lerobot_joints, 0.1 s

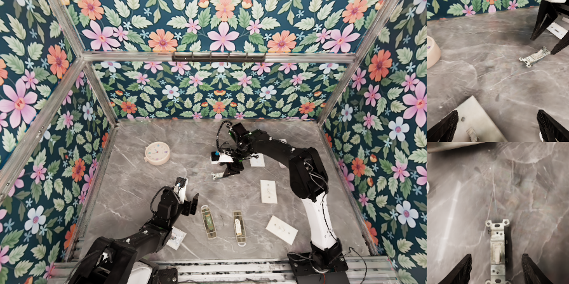R joints 27 130 104 -50 -29 -64, 394 -8 65, -5 53 -85, 100 9 -1, 57. L joints -27 73 11 33 -1 -2, 291 161 84, 80 -37 -48, -42 -91 1, 91. Camera -108 106 923, 61 -8 -79, -11 -99 2
{"right_j1.pos": 27.5, "right_j2.pos": 130.4, "right_j3.pos": 103.9, "right_j4.pos": -50.3, "right_j5.pos": -29.1, "right_j6.pos": -64.4, "right_grip.pos": 62, "left_j1.pos": -27.1, "left_j2.pos": 73.0, "left_j3.pos": 11.5, "left_j4.pos": 33.5, "left_j5.pos": -1.3, "left_j6.pos": -2.3, "left_grip.pos": 99}

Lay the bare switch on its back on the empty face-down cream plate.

{"right_j1.pos": 27.4, "right_j2.pos": 132.1, "right_j3.pos": 104.8, "right_j4.pos": -50.4, "right_j5.pos": -29.6, "right_j6.pos": -64.7, "right_grip.pos": 61, "left_j1.pos": -27.1, "left_j2.pos": 73.0, "left_j3.pos": 11.5, "left_j4.pos": 33.5, "left_j5.pos": -1.3, "left_j6.pos": -2.3, "left_grip.pos": 100}
